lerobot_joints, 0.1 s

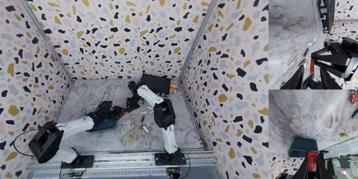R joints 30 123 107 -77 -30 89, 312 -31 117, -26 41 -87, -86 -51 2, 15. L joints -38 87 42 11 18 -79, 294 4 130, 43 -74 -51, 27 -44 86, 38. Camera -102 -52 880, 63 -3 -78, -3 -100 1
{"right_j1.pos": 29.8, "right_j2.pos": 122.8, "right_j3.pos": 107.2, "right_j4.pos": -76.8, "right_j5.pos": -29.5, "right_j6.pos": 88.6, "right_grip.pos": 16, "left_j1.pos": -38.2, "left_j2.pos": 87.1, "left_j3.pos": 42.3, "left_j4.pos": 10.9, "left_j5.pos": 18.5, "left_j6.pos": -79.5, "left_grip.pos": 40}

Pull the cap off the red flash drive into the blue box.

{"right_j1.pos": 29.8, "right_j2.pos": 122.8, "right_j3.pos": 107.2, "right_j4.pos": -76.8, "right_j5.pos": -29.5, "right_j6.pos": 88.6, "right_grip.pos": 0, "left_j1.pos": -38.6, "left_j2.pos": 87.4, "left_j3.pos": 42.3, "left_j4.pos": 11.5, "left_j5.pos": 18.1, "left_j6.pos": -79.6, "left_grip.pos": 40}
